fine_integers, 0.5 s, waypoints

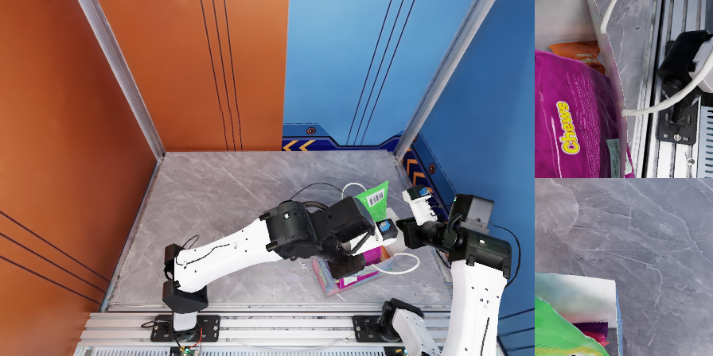R 211 -314 262, 66 19 -73, 28 -96 0, 2. L 87 -144 331, 9 -64 -76, -99 -15 1, 23. Camera -138 51 879, 64 1 -77, 0 -100 -1
21121,-31396,26215,-27946,-3986,-11144,224,8673,-14425,33143,19622,-16783,7204,2285

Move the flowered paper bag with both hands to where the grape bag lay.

21122,-31383,26221,-27925,-4012,-11156,0,8934,-17809,29002,19494,-17032,7048,2188
